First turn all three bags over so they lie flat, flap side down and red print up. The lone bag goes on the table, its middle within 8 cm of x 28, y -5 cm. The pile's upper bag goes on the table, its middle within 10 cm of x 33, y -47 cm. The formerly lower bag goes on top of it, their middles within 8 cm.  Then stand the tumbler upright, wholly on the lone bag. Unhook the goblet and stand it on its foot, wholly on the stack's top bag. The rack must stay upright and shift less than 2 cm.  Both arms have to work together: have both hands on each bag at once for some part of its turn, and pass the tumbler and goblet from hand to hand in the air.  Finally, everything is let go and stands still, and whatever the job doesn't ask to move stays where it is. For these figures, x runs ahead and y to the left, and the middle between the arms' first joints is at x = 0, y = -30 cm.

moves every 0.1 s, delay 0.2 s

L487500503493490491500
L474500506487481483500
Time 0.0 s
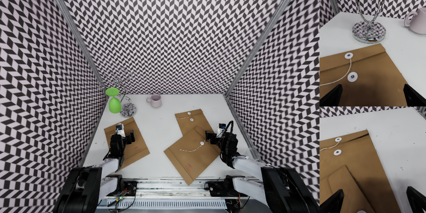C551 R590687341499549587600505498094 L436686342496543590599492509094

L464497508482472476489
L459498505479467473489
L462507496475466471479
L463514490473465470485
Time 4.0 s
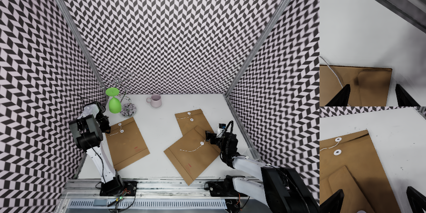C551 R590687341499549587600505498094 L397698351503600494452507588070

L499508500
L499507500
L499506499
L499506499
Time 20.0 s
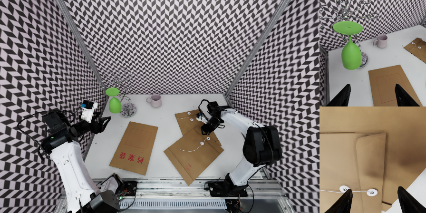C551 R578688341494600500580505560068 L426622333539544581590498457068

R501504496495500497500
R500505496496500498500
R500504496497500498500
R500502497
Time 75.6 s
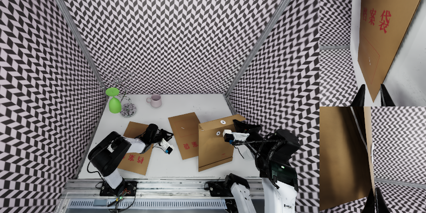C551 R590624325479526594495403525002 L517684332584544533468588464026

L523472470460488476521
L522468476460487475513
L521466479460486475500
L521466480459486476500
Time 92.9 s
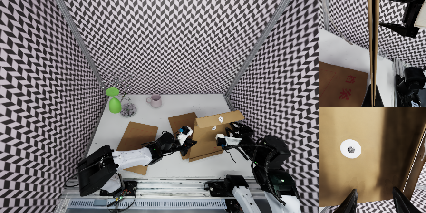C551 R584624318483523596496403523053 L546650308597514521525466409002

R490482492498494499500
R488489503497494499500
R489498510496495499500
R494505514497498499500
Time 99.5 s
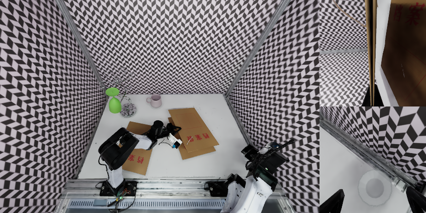C551 R635669299560560554567500426093 L532673340591523535480597488002

hold
hold
hold
hold
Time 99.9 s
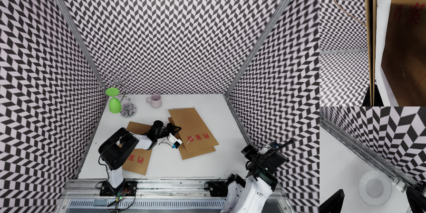C551 R635669299560560554567499426093 L532673340591523535480597488002

hold
hold
hold
hold
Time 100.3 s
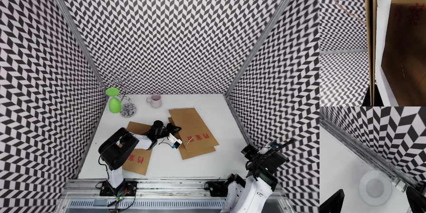C551 R634669299560559554567500426093 L532673340591523535480597488002

hold
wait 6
L500512500
L500524500502500500499
L500535500502500499499
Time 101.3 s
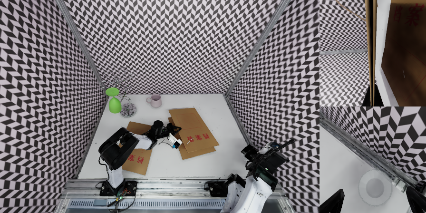C551 R634669299559560554567500426093 L532675340591523534480597489002

L500536500503500498499
L500524501504500499514
L498518501503500501507
L496515500500500506509
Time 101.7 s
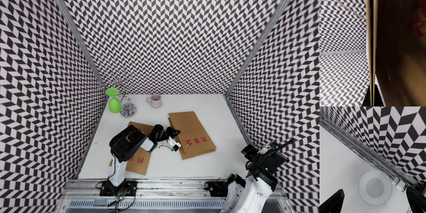C551 R634669299559560554567500426093 L532686339591523534479597490004

L495511500498500508500
L492511498496500511510
L489510497495499513507
L485504496495499513507
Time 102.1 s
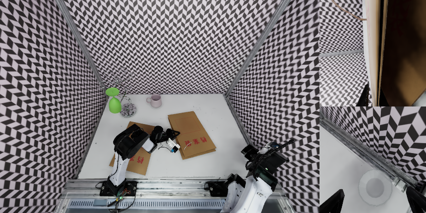C551 R634669299559560554567500426093 L531692339590529533473596489015

L481503495496499513500
L476506493495499513500
L474509492494499514500
L481508493495499511500
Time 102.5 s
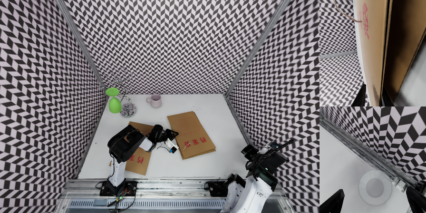C551 R634669299559560554567500426093 L526692338587538532464592487022

L489504495496499508500
L495503496497499505500
L496502497498499504500
L497499498499499503500
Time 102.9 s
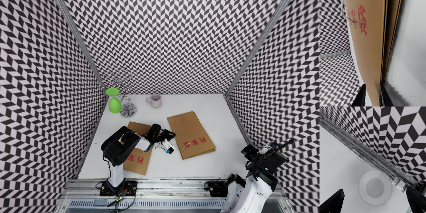C551 R634669299559560554567500426093 L522694336583546531457589484022

L497498498
L498498499
hold
hold
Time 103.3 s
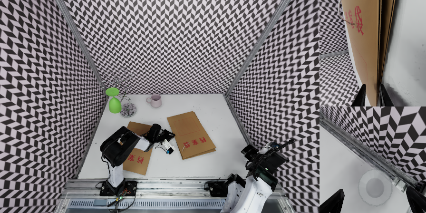C551 R634669299559560554567500426093 L522693336582547531456588483022

hold
hold
hold
hold
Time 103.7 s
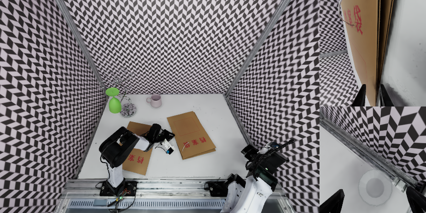C551 R634669299559560554567500426093 L521694336582549531455587482022

hold
hold
hold
hold
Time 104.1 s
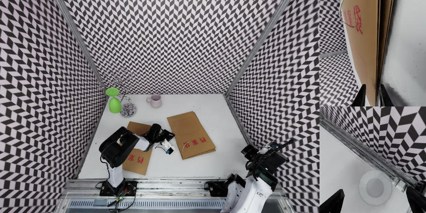C551 R634669299559560554567500426093 L521694336582549531455587482022

hold
hold
hold
hold
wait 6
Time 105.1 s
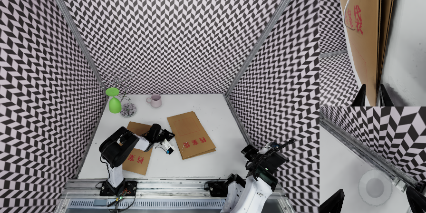C551 R634669299559560554567500426093 L521694336582548531455587482022

hold
hold
hold
hold
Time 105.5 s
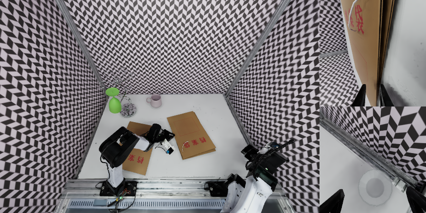C551 R634669299559560554567500426093 L521694336582548532455588483022

hold
hold
hold
hold
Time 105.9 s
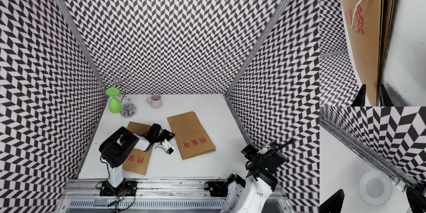C551 R634669299559560554567500426093 L521694336582548532455588483022

hold
hold
hold
hold
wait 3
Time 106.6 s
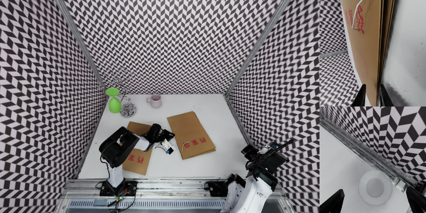C551 R634669299559560554567500426093 L521694336582548532455588483022

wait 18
R503510502502501498500 L487487495495497497500
R505520504504501495500 L474475490490495495500
R506528506504500495500 L468467488481493491500
R507530506504500496500 L468467491472492489500
R509521507504501496500 L474479491461493488540
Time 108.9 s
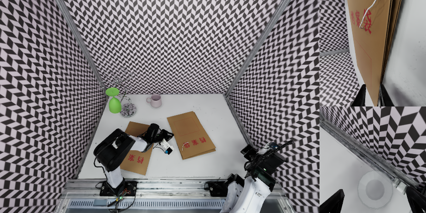C551 R635675299561558555567500426093 L515683335584543533463590476022

R509516508503501497500 L477489489452495488540
R508517508502501498500 L481490489448495487540
R508519507 L483486490447495486534
R505515505 L483484489446495487525
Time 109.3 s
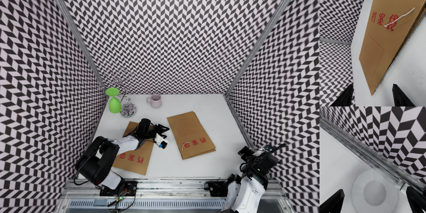C551 R637680301562556555567500426093 L508677335587542525476581446069

R503508503 L483484489445496487509
R502502503502500497500 L483484489446495488500
R501503502 L483486487446495488500
R499505500 L485488487448496489500
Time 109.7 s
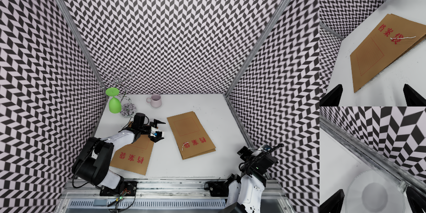C551 R638682302562555556567500426093 L503670336591538513491550414093

R498508499 L485488488450496490500
R498508499 L491492491463498493500
R499504500 L495499491475500496500
L499505492484501498500
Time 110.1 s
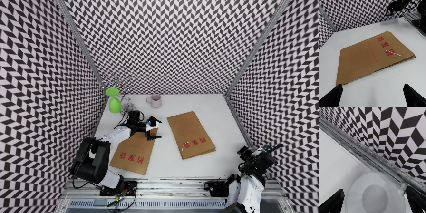C551 R638684302562554556567499426093 L498665334595532504499513401093

L499506495489501499500
L499506498492500499500
L499506499493500500500
L499504500495500500500
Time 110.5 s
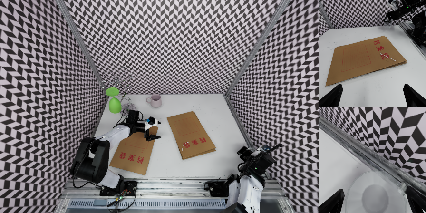C551 R638683302563553556567499426093 L498665332595530500499503400093

L499502500497500500500
hold
hold
hold
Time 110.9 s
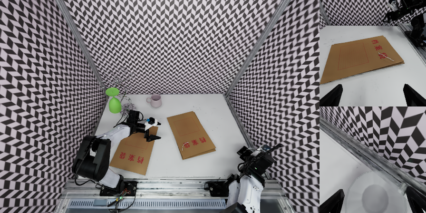C551 R638683302563553556567499426093 L498666332595530498499498400093

hold
R501502500500500501486
R502502501500500501486
R502502501500500501476
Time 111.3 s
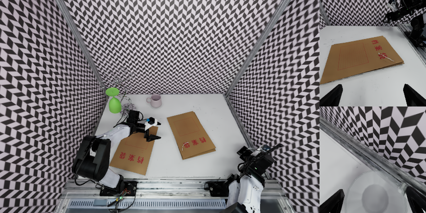C551 R638684302563554556567499426088 L498666332595530498499498400093

R501499502501500500484
R501497502502500499491
R501497501502500499492
R501497501501500499492
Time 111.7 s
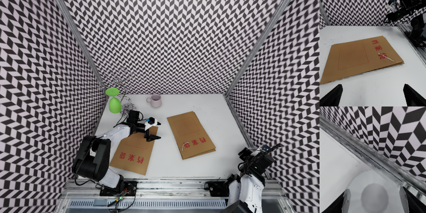C551 R638685302562555555567500425073 L498666332595530498499498400093

R501497501
R501497501
R501497501
R501497501
R501497501
R501497501
R501497501
R501497501
R501497501
R501497501
R502482502
R504467503
R503455505501499499490
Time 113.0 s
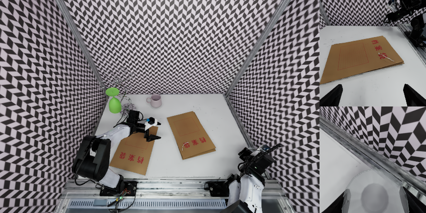C551 R639683303562555556567500425073 L498666332595530498499498400093

R500454504500498500490
R476472505496487503490
R455488507492477505490
R432501511489465505490
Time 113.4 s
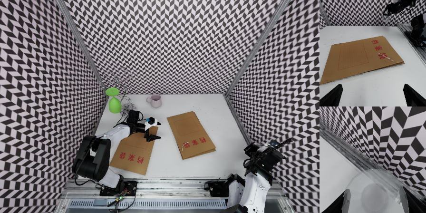C551 R639667305563550560569499428073 L498666332595530498499498400093

R420506514488458505490
R416508514488455505490
R415509513488455504490
R415507511489455503490
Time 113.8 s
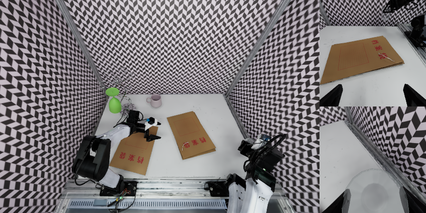C551 R617664312534554577592496462073 L498666332595530498499498400093

R417503510491456502490
R421500509493457501490
R423499510494458501490
R423499512495458501490
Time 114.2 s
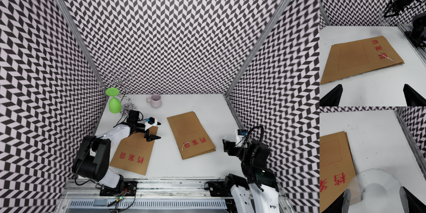C551 R593664317498559580600496505073 L498666332595530498499498400093

R423495514498458501490
R423489517502457502490
R422485518505457503490
R419483518506455505490
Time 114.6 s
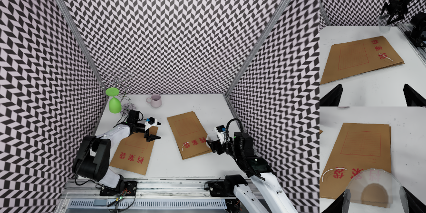C551 R566666321461566564585500552073 L498666332595530498499498400093

R417482517507454506490
R418482516507455507490
R420481513507455508490
R425481510507457509490
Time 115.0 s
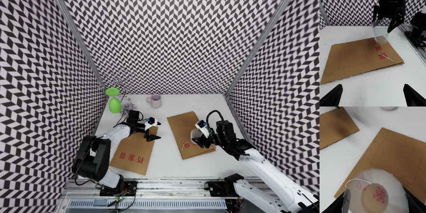C551 R545666327438566543560503580073 L498666332595530498499498400093

R430484507505459509490
R435488502503461509490
R438490499502462509490
R459495492499472506490
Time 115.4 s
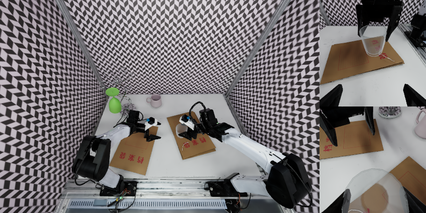C551 R522662334422559520525500597073 L498666332595530498499498400093

R480499486497482504490
R496501482495490502490
R499501485495493501490
R500501487495494501490
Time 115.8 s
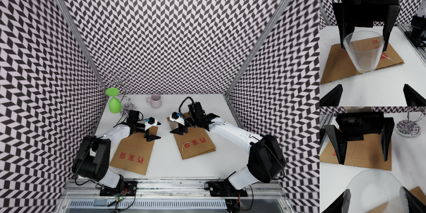C551 R512661336417555506505498600073 L498666332595530498499498400093

R500501488495495501490
R499501490496496501490
R500501494497498500490
R500501497
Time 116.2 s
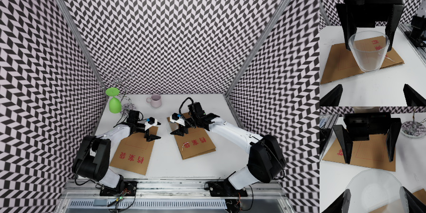C551 R512661333416554501502500600073 L498666332595530498499498400093

hold
hold
hold
hold
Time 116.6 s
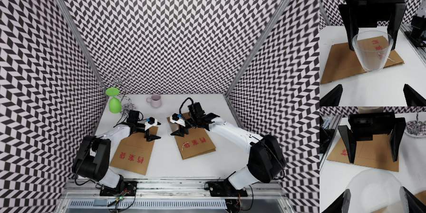C551 R512661332416554500501502600073 L498666332595530498499498400093

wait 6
L518504500
L535509500
L544510499
L544510498
L537506502499497500500
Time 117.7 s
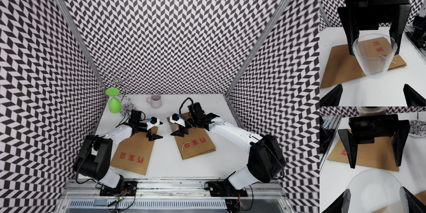C551 R512661332416554499501502600073 L507668332595530496496499400093

L534503504500496500500
L524502503500497500500
L514500503501497500500
L506498504501497500500
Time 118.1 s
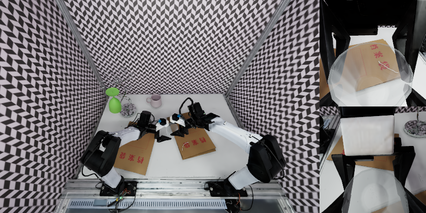C551 R512661332416554499501502600073 L516670332595531497497497400093

L504498503
L503498501
L503498500
L503499499
